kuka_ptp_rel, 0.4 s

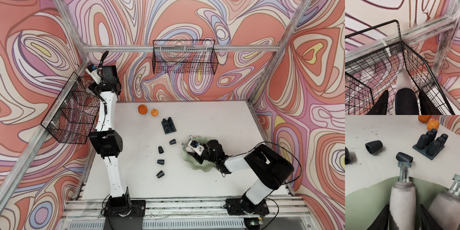R joints 34 97 25 41 -17 -20, 291 -46 54, 51 70 -49, 84 -52 14, 41. L joints 6 127 141 -46 -54 -19, 536 497 352, 40 86 -32, 87 -47 -14, 43. Camera -119 65 896, 63 0 -78, -1 -100 -1

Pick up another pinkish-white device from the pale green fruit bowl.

R: PTP_REL {A1 0.08, A2 0.48, A3 0.43, A4 -0.80, A5 0.20, A6 -0.04}
R: GRIP(40.4)
L: PTP_REL {A1 -1.57, A2 -9.01, A3 -13.66, A4 13.02, A5 -0.19, A6 5.63}
L: GRIP(44.0)
